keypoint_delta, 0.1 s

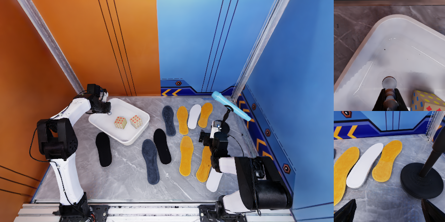R 249 708 442, 8 41 91, 100 1 -9, 92. L -387 691 603, 1 87 49, 100 0 -1, 15. Camera 788, 0 76 65, 100 1 0

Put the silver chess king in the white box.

R500500500 L504521501488500500519500500
